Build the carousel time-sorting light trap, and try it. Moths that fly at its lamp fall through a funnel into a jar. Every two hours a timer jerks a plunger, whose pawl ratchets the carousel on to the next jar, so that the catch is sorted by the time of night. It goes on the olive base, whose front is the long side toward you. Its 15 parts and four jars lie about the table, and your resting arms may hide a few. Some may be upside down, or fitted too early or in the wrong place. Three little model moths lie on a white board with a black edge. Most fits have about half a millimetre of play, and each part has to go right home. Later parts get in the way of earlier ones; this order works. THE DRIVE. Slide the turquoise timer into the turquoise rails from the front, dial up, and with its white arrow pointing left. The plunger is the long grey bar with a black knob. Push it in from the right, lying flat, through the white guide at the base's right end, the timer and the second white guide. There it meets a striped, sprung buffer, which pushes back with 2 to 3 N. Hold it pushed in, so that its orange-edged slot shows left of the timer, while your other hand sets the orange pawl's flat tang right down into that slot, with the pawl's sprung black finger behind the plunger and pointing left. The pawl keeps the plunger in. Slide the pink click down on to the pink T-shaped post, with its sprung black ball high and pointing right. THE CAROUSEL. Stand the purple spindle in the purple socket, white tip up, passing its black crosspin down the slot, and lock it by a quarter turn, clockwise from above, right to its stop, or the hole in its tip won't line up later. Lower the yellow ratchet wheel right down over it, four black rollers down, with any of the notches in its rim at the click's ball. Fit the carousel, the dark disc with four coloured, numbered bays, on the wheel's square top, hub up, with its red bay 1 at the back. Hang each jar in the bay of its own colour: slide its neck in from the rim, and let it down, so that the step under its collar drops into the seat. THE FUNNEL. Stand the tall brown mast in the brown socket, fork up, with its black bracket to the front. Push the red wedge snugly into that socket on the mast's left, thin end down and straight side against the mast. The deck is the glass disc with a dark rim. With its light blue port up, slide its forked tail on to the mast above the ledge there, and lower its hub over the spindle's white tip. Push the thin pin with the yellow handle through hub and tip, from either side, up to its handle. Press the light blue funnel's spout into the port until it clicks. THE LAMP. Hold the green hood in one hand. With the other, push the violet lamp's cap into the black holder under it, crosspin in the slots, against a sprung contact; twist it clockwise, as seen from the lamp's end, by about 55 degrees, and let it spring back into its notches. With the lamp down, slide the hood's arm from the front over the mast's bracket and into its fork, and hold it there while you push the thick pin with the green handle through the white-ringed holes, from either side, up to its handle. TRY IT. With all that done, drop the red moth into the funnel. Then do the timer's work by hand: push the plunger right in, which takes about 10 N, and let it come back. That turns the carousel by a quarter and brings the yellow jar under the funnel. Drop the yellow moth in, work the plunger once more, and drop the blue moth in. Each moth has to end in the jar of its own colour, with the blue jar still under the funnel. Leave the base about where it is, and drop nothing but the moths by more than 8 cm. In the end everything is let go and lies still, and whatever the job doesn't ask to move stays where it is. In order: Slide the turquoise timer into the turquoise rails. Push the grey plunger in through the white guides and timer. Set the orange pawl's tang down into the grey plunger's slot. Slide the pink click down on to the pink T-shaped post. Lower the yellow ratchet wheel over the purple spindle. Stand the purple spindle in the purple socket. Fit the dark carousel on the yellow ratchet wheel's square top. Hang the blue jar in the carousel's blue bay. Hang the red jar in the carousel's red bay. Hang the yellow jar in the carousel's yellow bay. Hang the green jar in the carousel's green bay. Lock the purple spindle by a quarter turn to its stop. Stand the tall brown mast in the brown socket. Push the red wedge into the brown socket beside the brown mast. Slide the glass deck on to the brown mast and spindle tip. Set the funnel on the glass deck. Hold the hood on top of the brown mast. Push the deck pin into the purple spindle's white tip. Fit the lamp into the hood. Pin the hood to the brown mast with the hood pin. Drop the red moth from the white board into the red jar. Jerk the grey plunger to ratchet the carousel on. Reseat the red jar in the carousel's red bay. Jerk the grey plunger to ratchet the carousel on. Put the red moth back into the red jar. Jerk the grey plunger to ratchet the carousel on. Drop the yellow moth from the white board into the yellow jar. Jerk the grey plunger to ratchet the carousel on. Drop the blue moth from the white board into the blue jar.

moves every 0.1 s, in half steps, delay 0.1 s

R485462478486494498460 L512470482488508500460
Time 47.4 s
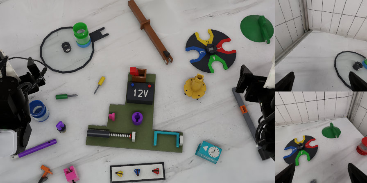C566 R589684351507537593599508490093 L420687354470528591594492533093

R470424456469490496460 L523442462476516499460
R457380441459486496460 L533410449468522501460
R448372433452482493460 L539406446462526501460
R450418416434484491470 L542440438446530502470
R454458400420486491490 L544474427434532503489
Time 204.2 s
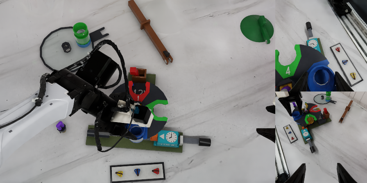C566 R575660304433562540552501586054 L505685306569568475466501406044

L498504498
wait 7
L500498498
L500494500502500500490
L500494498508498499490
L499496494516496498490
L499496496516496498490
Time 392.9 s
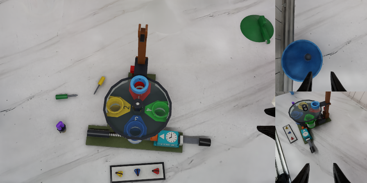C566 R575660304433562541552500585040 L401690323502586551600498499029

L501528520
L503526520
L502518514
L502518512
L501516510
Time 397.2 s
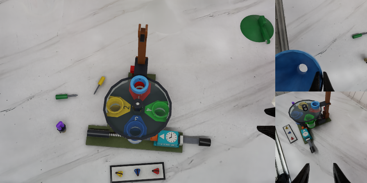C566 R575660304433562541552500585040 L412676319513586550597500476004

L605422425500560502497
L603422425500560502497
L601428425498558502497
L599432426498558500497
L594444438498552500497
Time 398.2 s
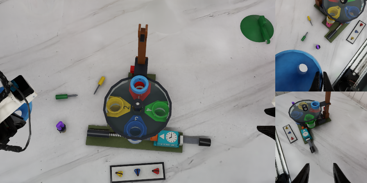C566 R575660304433562541552500585040 L448653300541586529558500419004

L573498530502522502497
L571500543505520503497
L572498550508518501497
L574496554510518501497
L576492554514520500497
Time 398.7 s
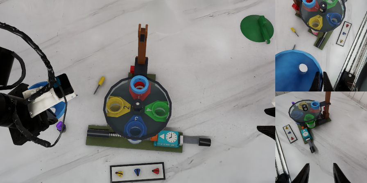C566 R575660304433562541552500585040 L464655303545588515541494409004

L578492554512520498497
L580494553512522498497
L580494553512522498497
L582494551512524498497
L584494549512526496497
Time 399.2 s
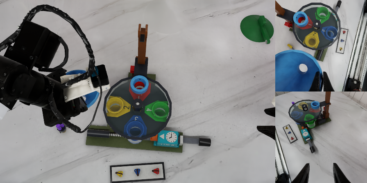C566 R575660304433562541552500585040 L479656311547588507525494403004

L585494547512528496497
L587494542510530497497
L588494540509532495497
L586496534507532495497
L559496520505524495497
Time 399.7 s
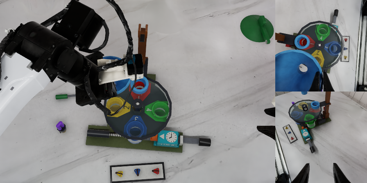C566 R575660304433562541552500585040 L495657320548588500508496400004

L552498513503522495497
L546496508504520497497
L548496509504520497497
L545502506502520498497
L530502500500514498497
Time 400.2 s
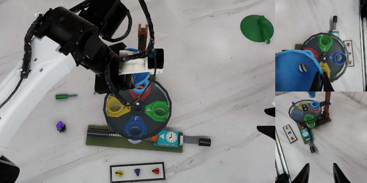C566 R575660304433562541552500585040 L503658324548588496497496400004

L520506495502510498497
L513510494502508498497
L513514492502508498497
L513518494502506498497
L516520496504506497497
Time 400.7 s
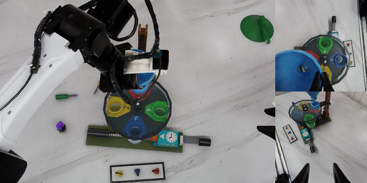C566 R575660304433562541552500585040 L504660324547588493495495400004

L518518497503506495497
L516510500505506495497
L516504500505506495497
L514500500505506495497
L514500498505504495497
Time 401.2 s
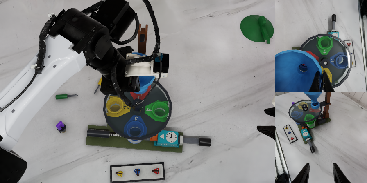C566 R575660304433562541552500585040 L504662324547588492494495400004

L514500498505504495497
L514500496503504495497
L510496497503504495497
L508494497
L502494498
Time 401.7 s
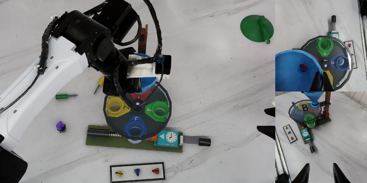C566 R575660304433562541552500585040 L506663324548587492492496400004

L500494498
L500492498
L498492498
L498492498
L498494498
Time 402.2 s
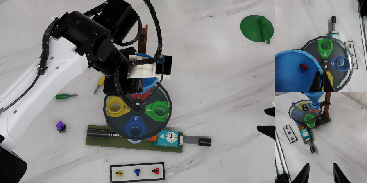C566 R575660304433562541552500585040 L506663324549587493492496400004

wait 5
L500504500
L500504500
L500506500
L500506500
L500504500
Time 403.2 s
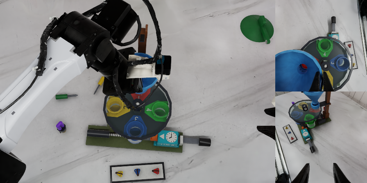C566 R575660304433562541552500585040 L506663324549587493492496400004

L502502502
L502502502
hold
L502502502
L502500502
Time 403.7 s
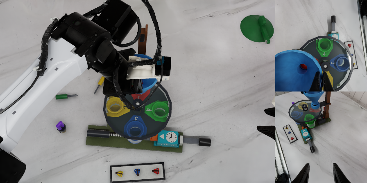C566 R575660304433562541552500585040 L506664324549587493492496400004

L502502500
hold
L500502500
L500502500
hold
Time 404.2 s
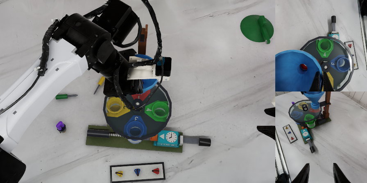C566 R575660304433562541552500585040 L506664324549587493492496400004

hold
L500502498
L500502498
L500504500
L500508500
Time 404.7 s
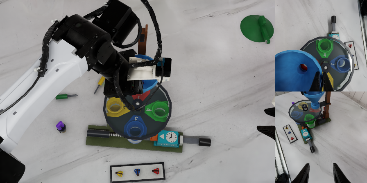C566 R575660304433562541552500585040 L506664324549587493491497400004

L500514500
L500518500
L500518502
L500520502
L500518502
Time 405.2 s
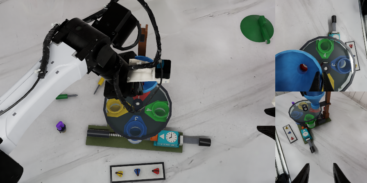C566 R575660304433562541552500585040 L507666324550587493491497400004

L500514502
L498508502
L498510502
L498510502
L498510502
L498508502
L498508502
L498508502
L498508500
L500508500
L500508500
L498508500498500502522
L498508500498500502522
L498506500498500502516
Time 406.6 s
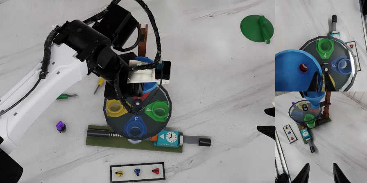C566 R575660304433562541552500585041 L506668323549587493491497400024

hold
hold
hold
hold
L500496502
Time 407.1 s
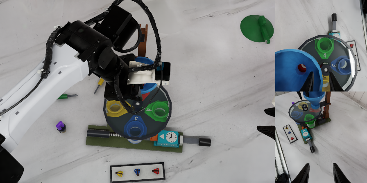C566 R575660304433562541552500585041 L506669323549587492491496400024

L500494502
L500494502
L502496500
hold
hold
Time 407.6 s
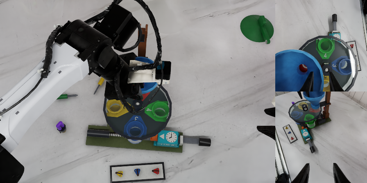C566 R575660304433562541552500585041 L507668324549587493491497400024

hold
R510508527500506498493 L484474502
R519518552500514498493 L472448504
R529524575500520498500 L456438516500492498511
R534530586498524498500 L439444529497484496511
R539532589497526496500 L431470538493476495506
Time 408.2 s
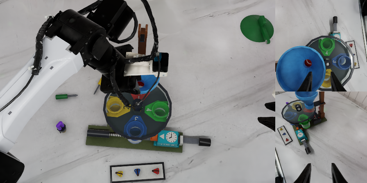C566 R577663312436563545558501582035 L502660327550587497496499400034

R541532593497528496500 L433480544491474493500
R541532593499528494500 L440482549492472489500
R542532595499530494500 L445478552492470487500
R542532595499530494500 L447482556492468485500
R544530597501530494500 L448484558492468485500
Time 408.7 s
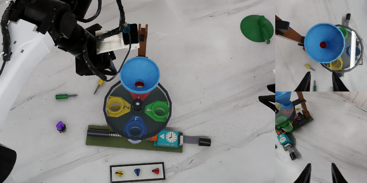C566 R583668327444565551569504572035 L489656339552585505515496401035

R544528597501530494500 L448486558492468485500
R544526599503530494500 L448482558492468485500
R545522601503528492500 L448482558492466485500
R545518603505528491500 L448482558492466485500
R547512606507528491500 L448488558490464487500
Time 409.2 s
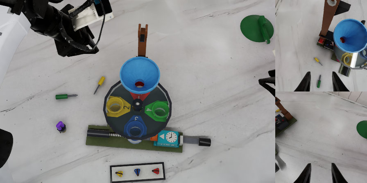C566 R588677341452568555579507560035 L477654352555582515536493407035

R548506608511530490500 L448494560488462488500
R548504608510530488500 L457516551483458496500
R546504609510530488500 L465534541478456503500
R548502610511530490500 L485558520474458514500
R548504610511530490500 L495572511475460522500
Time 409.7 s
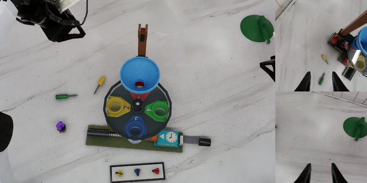C566 R594682357463571560588506547035 L469657362550584520558485420035

R548504608511530490500 L506584497474464528500
R546504609511530490500 L517592490474468532500
R545504607511530490500 L519596489474470534500
R546504609511530490500 L513598492477468536500
R545504607511530490500 L511596490477468536500
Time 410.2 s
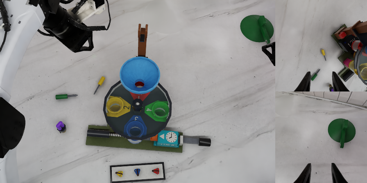C566 R601688373474573564594505533035 L474672359531595512573485433035

R545504607509530491500 L509596489477468536500
R543504601509528491500 L508590487476470534500
R539502591509526491500 L504578483478472531500
R533500576509522493500 L502558486484476527500
R524496557511516492500 L497530490490482518500
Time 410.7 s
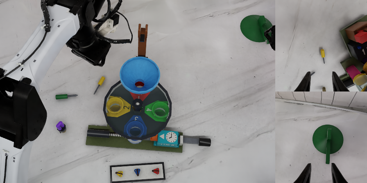C566 R607692387485574565598503520035 L478690357511599500583491445035

R517496548511512492500 L495520493494484515500
R510498545511508492500 L497520492494486513500
R509498549511506494500 L499524490492488513500
R509498547511506494500 L501528490490490514500
R508496545513506494500 L500526488490490514500
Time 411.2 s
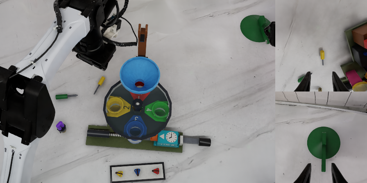C566 R608694391487575565599503516035 L479694356505600497587494451035

R508494543513506492500 L498522488492490513500
R506492544513504492500 L496520486491492511500
R506492544513504492500 L496518488491492511500
R508490539513504494500 L495514491493494509500
R507488535513504494500 L495510491495496509500
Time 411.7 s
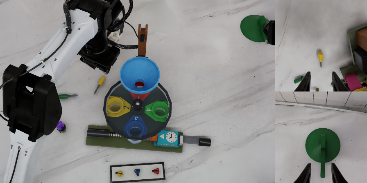C566 R608696393488575565599502515035 L480697356501600494589496454035

R507486533513504494500 L492506489497496506500
R507486533513504494500 L493504491497496506500
R507486533511504494500 L493504491497498506500
R506486531511504494500 L493504491497498506500
R506488527511502494500 L495504491
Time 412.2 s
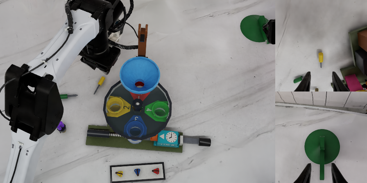C566 R609696395489574567599501514035 L480697355500600494589497455035

R504490518507502495500 L495504493
R504494512 L497504494
R503496506 L497504496
L497504496
L500504498
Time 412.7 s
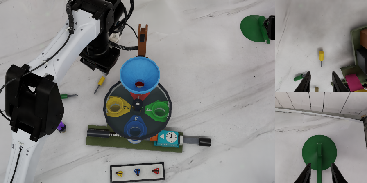C566 R609694397492571570599498513035 L479697355498600493590499456035

L500504498
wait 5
R493520511500498502500 L500524500
R489534524 L500542500
R488536526 L500540502
R488534526 L506530513507500495500
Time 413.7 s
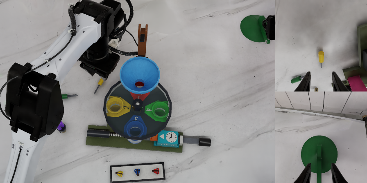C566 R608699400491572569599499514035 L478704351496599488590498456035

R493520525 L509520519511500494500
R498508529 L509518519511500494500
R501504522 L509506519509500495500
R500506516 L509500519511500494500
R500508514 L506502517509500495500
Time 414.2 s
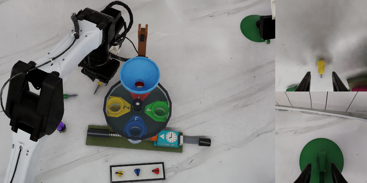C566 R607703403490572569599499515035 L478709352496599489590498456035

R500510516 L506506513507500495500
R500512516 L506504513507500495500
R498512516 L506506513507500495500
R500510514 L504504512507500495500
R499504510 L506498513507500495500
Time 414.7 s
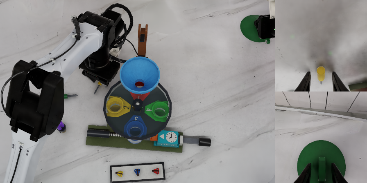C566 R607705406490572569599499515035 L478713352496599489590498456035

R501500506 L506492515507500495500
R503498504 L506490515507500495500
R503498504 L506490515507500495500
R503498504 L506490515507500495500
L506490515507500495500
L508490513507500495500
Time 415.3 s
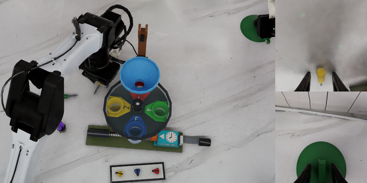C566 R607705406491571569599499514034 L478713352496599489590498456035

L508492513507500495500
L506492513508500497500
L506490511506500497500
L505492509506500497500
L503492510506500497500
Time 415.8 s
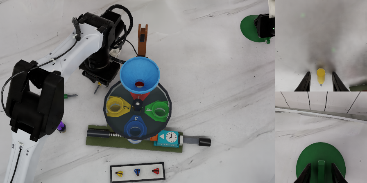C566 R607705407491571570599499514034 L479713352497599490590498456035

L503492506
L500492502
L500492498
L497492496
L497492494
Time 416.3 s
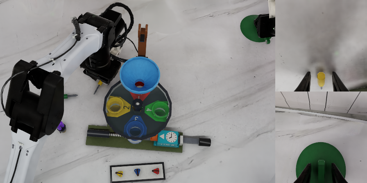C566 R607705407491571570599499514034 L479713354498600493590498456035

L497492496
L497492496
L497494496
L497494496
L499494496
L497496494
L497500496
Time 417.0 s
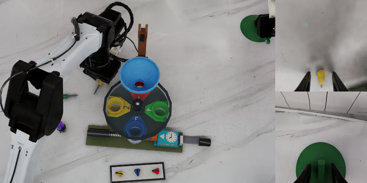C566 R607705407491571570599499514034 L479712354498600493590498456035

L498500498
hold
R500500500500500500466 L500500500500500500465
R500500500500500500466 L500500500500500500465
R500500500500500500487 L502500502500500500486
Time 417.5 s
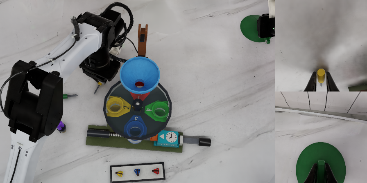C566 R607705407491571570599499514010 L479712353498600492590498456010

R500502498500500500491 L500500500500500500490
R500502498500500500491 L502500502500500500490
R500502498500500500491 L500500502500500500490
hold
hold
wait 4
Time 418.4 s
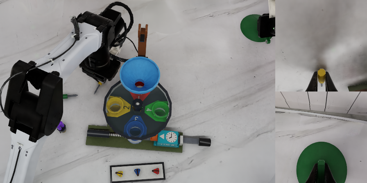C566 R607705407491571570599499514010 L479711353498600492590498456011

hold
hold
hold
R499502496
R499502496
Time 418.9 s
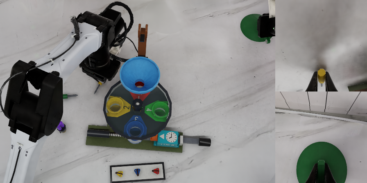C566 R607705407491570570599499514010 L479711353498600492590498456011

R499502496
R499502496
R499502496
R499502496
R499502496
R499502496
R499502496
R499502496
R499502496
R499502496
R499502496
R499502496
R499464496 L500464500
R497426494500496498491 L500426500500498498490
R482416474500482498491 L497424505499482494490
R466404458502466498491 L492442499497468490490
R453402450508452499491 L485470492494454487490
R442410444510444501491 L481480497494448485490
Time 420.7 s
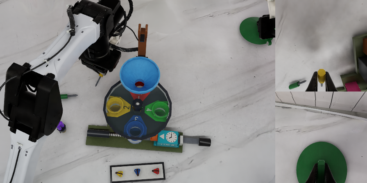C566 R603700401484574565597500524010 L480702355502600493593496464011

R441426440510442501491 L484480504499444482490
R440438436510440501491 L491476511503442479490
R440444434510440503491 L496470515507442479490
R440444434510438503491 L499468522509442479490
R440446434511438505491 L499470522511442478490
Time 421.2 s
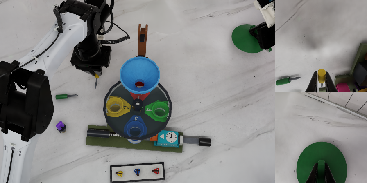C566 R593697388463575555584501555010 L477702356512599492599488496011

R440450432511438505491 L499474522509442479490
R437458426511438505491 L499476520509442479490
R437466424509438507491 L499476522509440481490
R435470424509438507491 L499476520508440483490
R433474425509438509491 L499476520508440487490
